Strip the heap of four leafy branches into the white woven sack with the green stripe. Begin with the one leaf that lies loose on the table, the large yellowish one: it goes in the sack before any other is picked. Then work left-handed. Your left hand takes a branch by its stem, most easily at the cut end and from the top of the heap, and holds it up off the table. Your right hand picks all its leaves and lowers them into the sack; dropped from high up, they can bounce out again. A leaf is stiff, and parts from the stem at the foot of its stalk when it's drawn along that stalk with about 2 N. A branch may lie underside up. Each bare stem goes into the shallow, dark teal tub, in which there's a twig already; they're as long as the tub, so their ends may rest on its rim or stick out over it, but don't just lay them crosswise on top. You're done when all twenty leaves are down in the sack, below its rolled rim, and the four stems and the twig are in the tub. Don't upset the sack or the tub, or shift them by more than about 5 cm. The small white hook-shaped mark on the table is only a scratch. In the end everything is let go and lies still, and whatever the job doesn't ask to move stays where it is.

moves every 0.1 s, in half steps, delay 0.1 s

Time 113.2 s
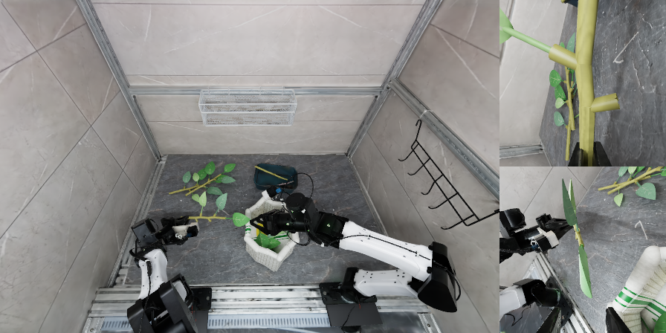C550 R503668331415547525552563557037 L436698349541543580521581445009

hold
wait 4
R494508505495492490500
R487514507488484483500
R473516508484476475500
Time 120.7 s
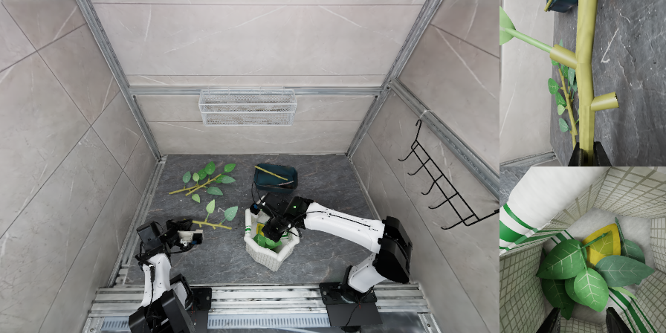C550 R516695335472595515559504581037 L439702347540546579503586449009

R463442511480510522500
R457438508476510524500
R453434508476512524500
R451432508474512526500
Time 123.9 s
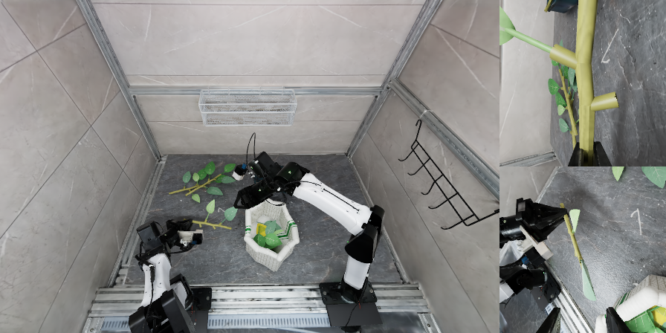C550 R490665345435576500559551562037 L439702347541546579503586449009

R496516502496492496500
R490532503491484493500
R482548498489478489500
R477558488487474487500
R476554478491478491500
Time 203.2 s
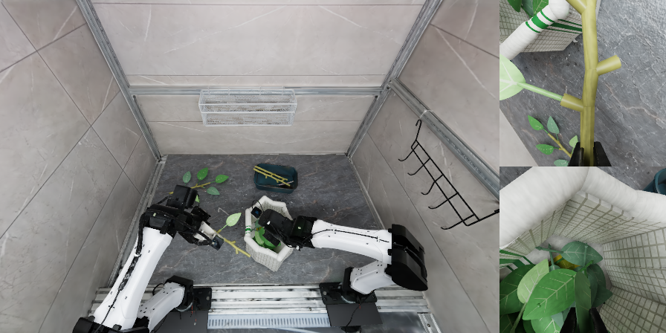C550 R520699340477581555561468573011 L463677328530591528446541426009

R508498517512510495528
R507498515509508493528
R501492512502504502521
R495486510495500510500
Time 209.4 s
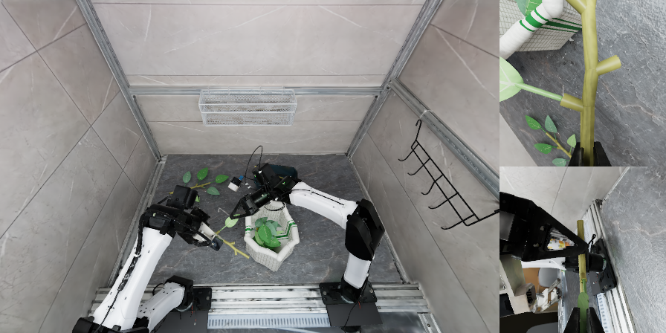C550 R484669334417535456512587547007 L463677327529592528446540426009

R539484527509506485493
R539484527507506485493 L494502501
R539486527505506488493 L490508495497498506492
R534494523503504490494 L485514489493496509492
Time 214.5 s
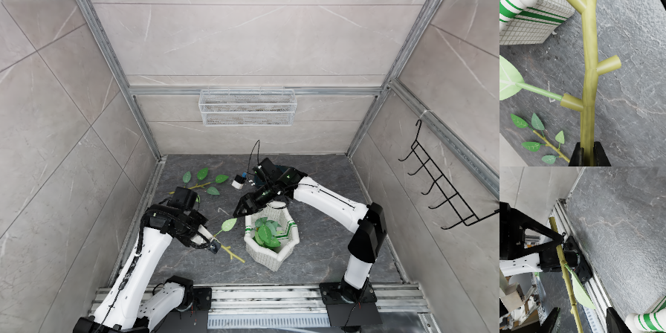C550 R488668336424558471537576554037 L459679325522594524444533424008

R504492504488486523500 L528482520509504483492
R513502507484486522500 L523484514507504487492
R515512509487492515500 L515488509505502492492
R512516505487492511500 L508490505
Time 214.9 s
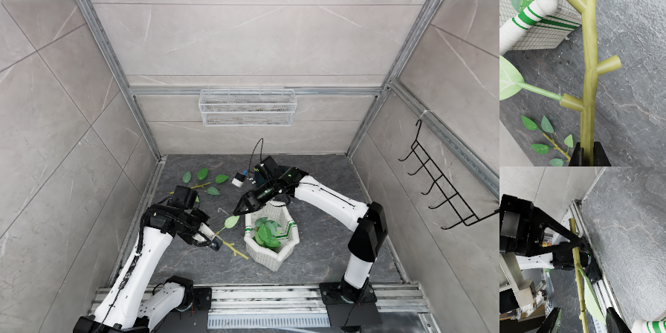C550 R489666337420548465526581553037 L462677328528592527446539426008

R510518501487490511500 L504494502
R512516503485490511500
R515522507485492509500
R515526507483492508500
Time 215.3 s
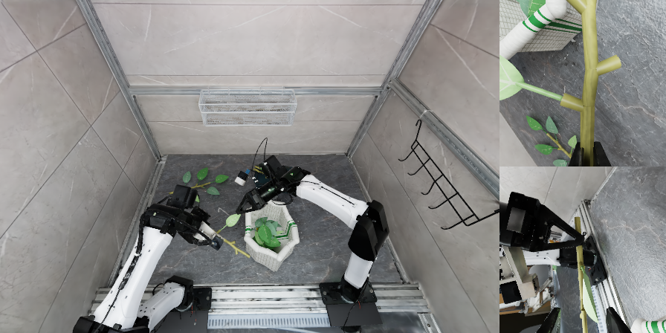C550 R491665338418542461518584551037 L463677328530591528446540426008

R510530503484492505500
R506530501486494503500
R502536500486496499500
R500536500488496495500
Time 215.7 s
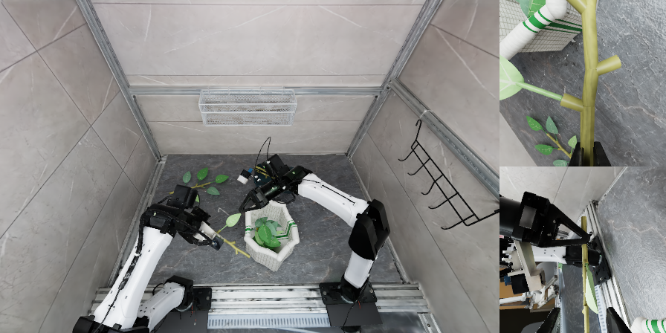C550 R492664338417537458513586550037 L463677328530591528446540426008

R500534502490498495500
R500534504490498495500
R500528504490500495500
R502520500492500495500
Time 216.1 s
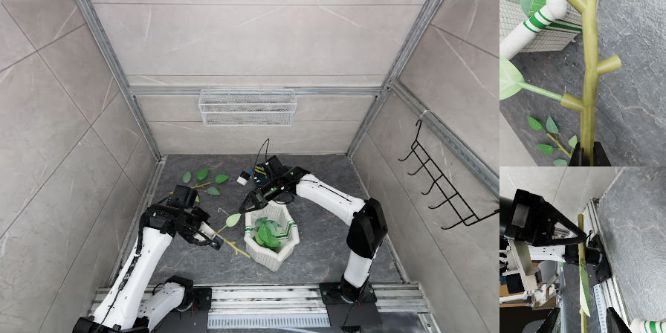C550 R492667339418537456513587548037 L463677328530591528446540426008

R502510498494500497500
R502504496
hold
hold
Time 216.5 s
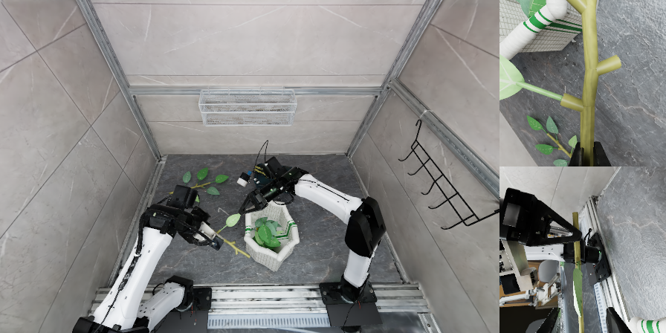C550 R492668338418537455514588546037 L463677328530591528446540426008

hold
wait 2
R487502491499504494500
R476504480501508488500
R466508477503510488500
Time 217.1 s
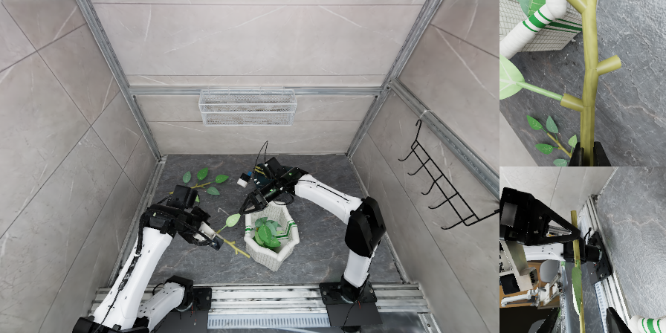C550 R492669338419537455517589543037 L463677328530591528446540426008

R460508475507508489500
R462498483510508495500
R467492493512508501500
R476490498512508503500
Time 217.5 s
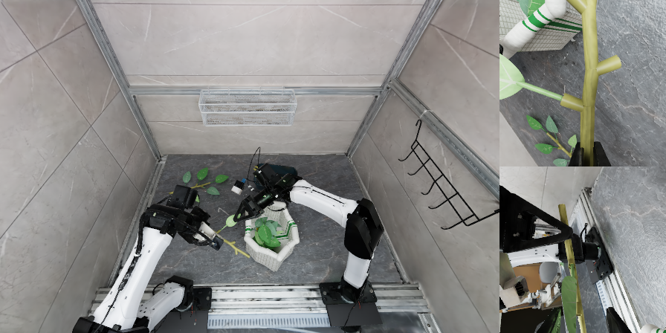C550 R487673333421541455523588540037 L463677328529591528446540426008

R480488500514506505500
R484482501514504505462
R488478503515504507462
R493480507514506505484
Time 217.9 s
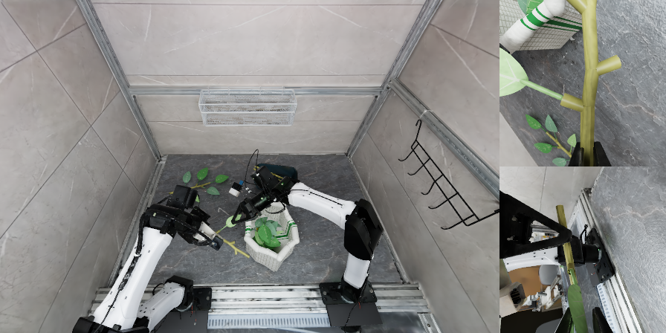C550 R484672330420540454520589541008 L462677328528592528446539425008

R495496512512508499492 L506496499
R495496512514508499492 L506496499
R497496512514508499492 L506496499
R508484523518510496492 L506496501
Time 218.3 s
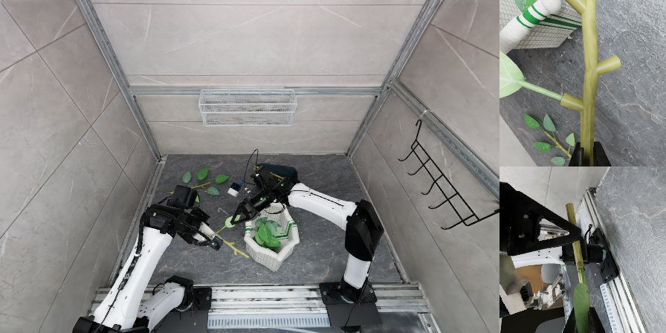C550 R484672331420540454521589541008 L462677328528592528446539426008

R521470534519510492492 L506496499
R527464536519508492492 L506498497
R532460541519508492492 L501500494
R534466543517508492492 L497508488494502503492
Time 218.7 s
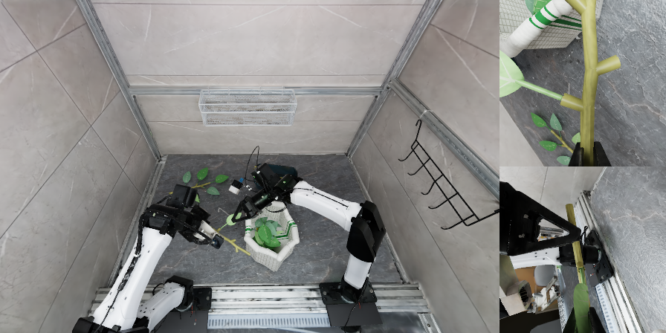C550 R486669332421545458525585546008 L464675330532589532447544428008

R532468543516508495492 L491514485490500505492
R528476540514508497492 L486518481489498509492
R521482538512508499492 L480520480489498513492
R517484539510508499492 L478522480489498513492
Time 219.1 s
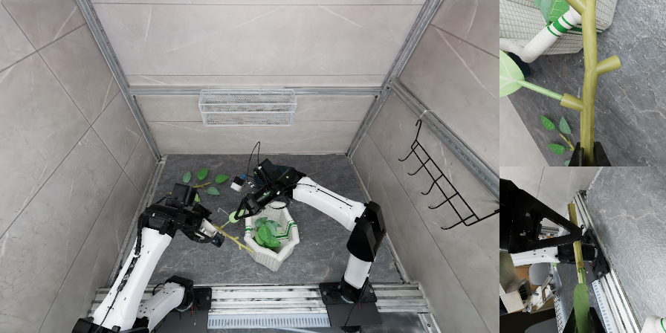C550 R488667332423548459527583548008 L466674331536588533448548429008

R517484539508508501492 L478522482489498513492
R517484539508508501492 L478522482489498513492
R515484539508508501492 L478522482489498513492
R516484541508510501492 L478520482489498513492
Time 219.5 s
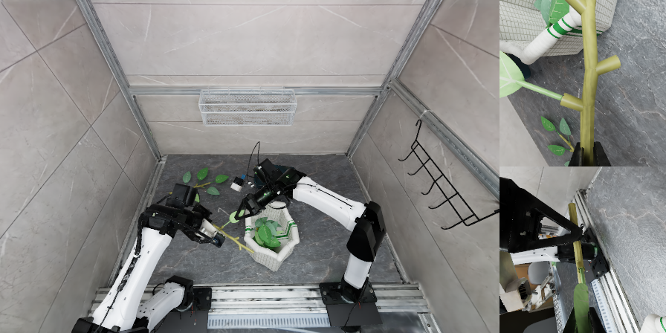C550 R488667332423549459527583549008 L466674330536587532447548430008

R516484541508510501492 L478522482489498513492
R516484541508510501492 L478522482489498513492
R516484541508510501492 L478522482489498513492
R516484541508510501492 L478522482489498513492
R515484539508510501492 L478522482489498513492
R515484539508510501492 L478522482489498513492
R500500500500500500492 L478522482489498513492
L478522482489498513492
L478520482489498513492
R505496514 L481516492495498512492
R508494517 L484512499497498510492
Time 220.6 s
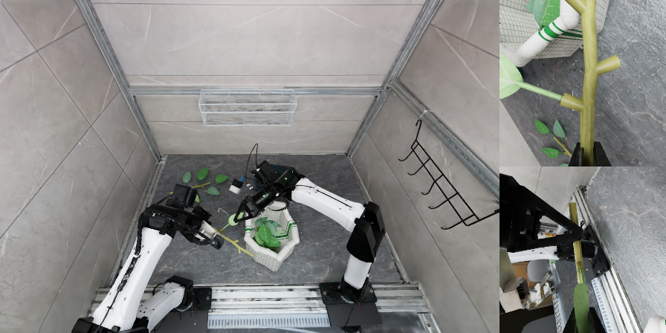C550 R487668330424549458527583549008 L465675328535589529447544428008

R508494517 L484512499499498510492
R508494517 L484512499499498510492
R502494528502506504492 L484512499499498510492
R497494538503508506492 L484512499499498510492
R502486544506508503492 L486512499499498510492
R506480548508510503492 L486512497497498510492
R513470551510510501492 L488512497497498508492
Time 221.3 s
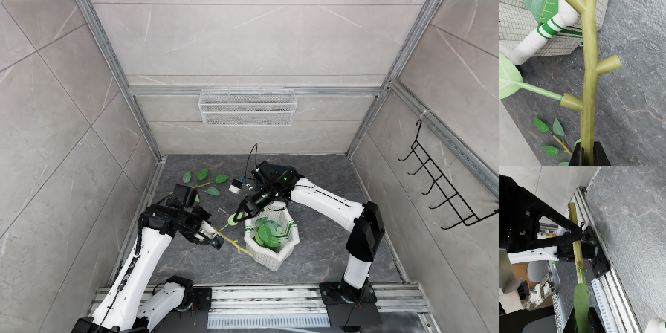C550 R487668331424549458527583549008 L465675329534589530447544428008

R517464555514510501492 L490512495497500506492
R519460557514510501492 L489512493495500507492
R521458556516510501492 L489514489493500509492
R521462552514510503492 L487516485491500509492
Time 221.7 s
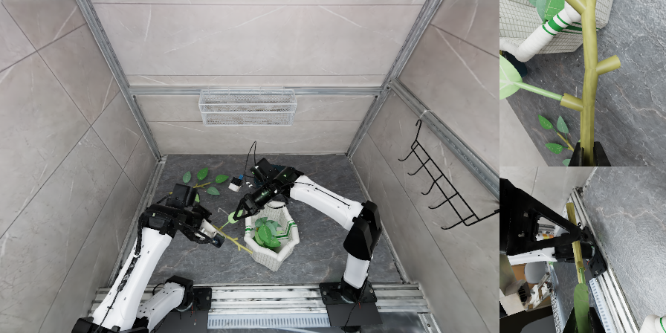C550 R487666332425553460530581550008 L465674331534588533447547429008

R518466549512510505492 L486518481489500509492
R518470547511510507492 L484522477487500509492
R518470547511510507492 L484522477487500511492
R518470547511510507492 L484522477487500511492
R518470547511510507492 L484522477487500511492
R518470547511510507492 L484522477487500511492
R518470547511510507492 L484522477487500511492
R518470547511510507492 L484522477487500509492
R518470547511510507492 L484522477487500511492
R518470547511510507492 L484522477487500511492
R518470547511510507492 L484522477487500511492
R518470547511510507492 L484522477487500509492
R500500500500500500492 L484522477487500509492
L484522477487500511492
L484522477487500511492
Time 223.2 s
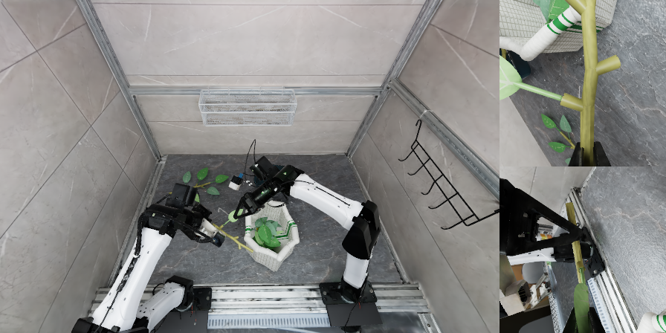C550 R487666332426554459530580551008 L465674330534588532447546429008

R503496510 L487518485491498509492
R505494514 L487516489493498509492
R505494514 L487516489493498509492
R506498526499504508492 L483522485491498511492
R507502534495504512492 L478526480487498513492
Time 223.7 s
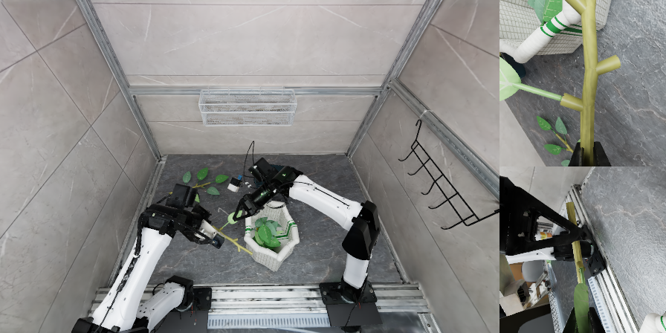C550 R486667331426553459530581551008 L465674329534589531447545428008

R508502539493506515492 L476528478485498515492
R508498541497506512492 L478526480487498515492
R508492541501508510492 L476530476485498515492
R510488543503510508492 L473532472483498518492
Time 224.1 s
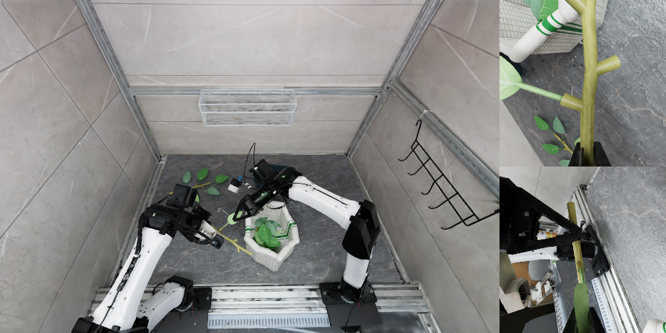C550 R486668332425549456526583549008 L464675329533589530447544428008

R512486545503510508492 L471536468481498518492
R512484547505510508492 L469538465480498520492
R515480551505512508492 L466542461478498522492
R504480526505506508492 L491516493495500507492
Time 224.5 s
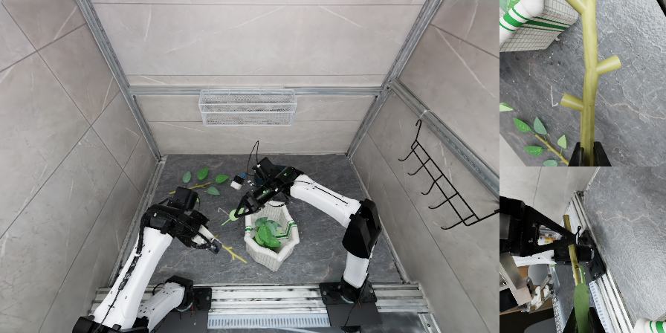C550 R489669338422549461528583548008 L459680322522596520443529423009

R492480495503496508492 L514492527511500493492
R486478481501492508492 L526486542517500486492
R488480479501492508492 L530484546521502482492
R488480479501492508492 L534482549520502480492
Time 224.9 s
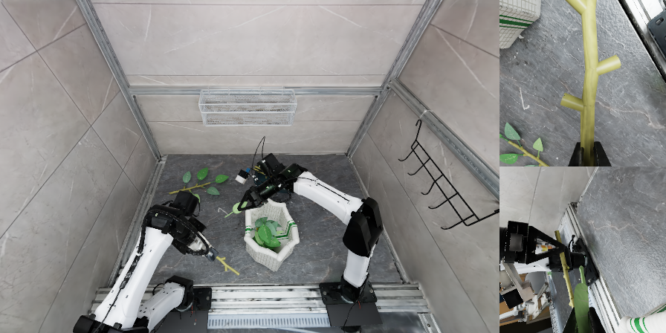C550 R490669342420549465530583548008 L455683318513598512441517421009

R488480479501492508492 L535482551522502480492
R490480479499492506492 L535482551522500480492
R493482485499494506492 L532482547521500482492
R495482490499496506492 L528484542519500484492
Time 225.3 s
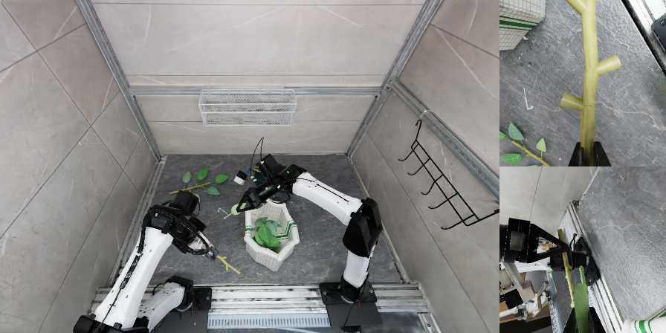C550 R489668341421549464529583549008 L456682319516598514442520421008

R499488494 L521486536515500489492
R500490496 L515488529513500491492
R500492498 L508490523510498495492
R500494500 L503492516508498497492
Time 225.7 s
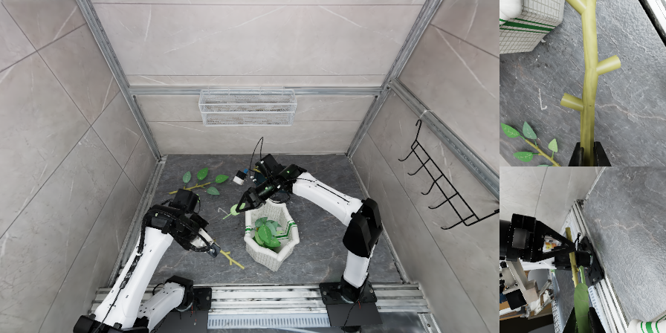C550 R489666340420547462526584548008 L459681323522596519442528423008

L501496508
L498496504
hold
hold
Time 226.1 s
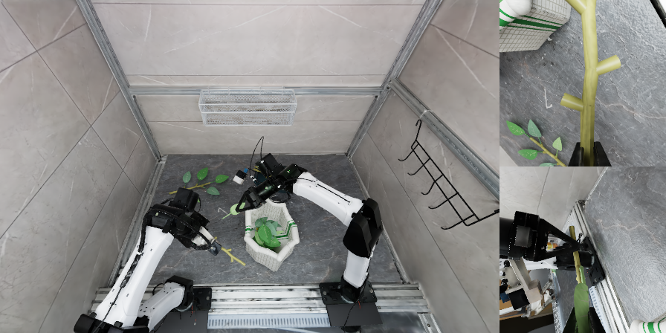C550 R488666340420547462526584548008 L460681324522595520443530424009

hold
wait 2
R518502498509502493493 L488482519500498500492
R536502497517506488492 L478464542500496500492
R542504496519508488493 L478462544500496500492
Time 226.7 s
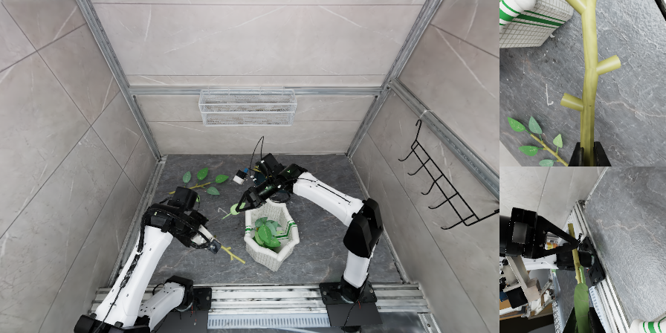C550 R489665339420547463526583549008 L458678326522595523445531422009

R558514495522510482493 L482470542496500498492
R566532498524512476493 L483478534494502499492
R578546499529514467493 L478470544498500498492
R589550502535516463493 L479470554500500498492
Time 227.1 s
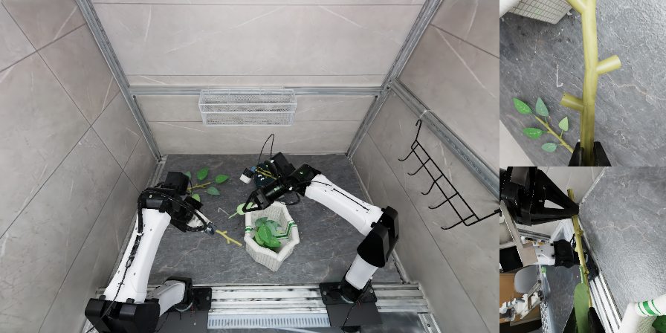C550 R496661336420553472530576558008 L454672336521595525451532419008

R591554506537516459493 L483478554500498496492
R587558510537516459493 L489484553500498496492
R579572513536516455493 L495490553502498496492
R575584513536518453493 L499490556502498498492
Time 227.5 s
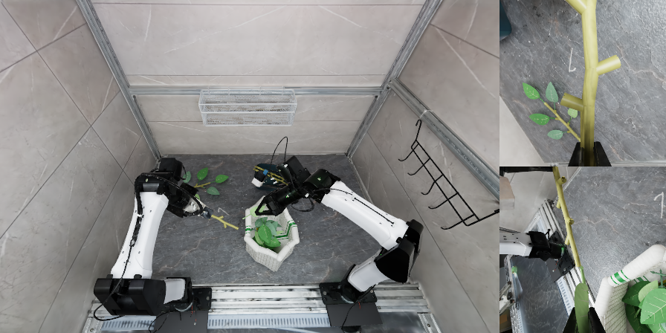C550 R509662335427568491544557570008 L450667347521594527455534417009

R566592514536516451493 L503496562504496498492
R556594515538516452493 L508496570506492497492
R544596520538514454493 L512502571506490497492
R537596527538514456493 L516502573508490497492
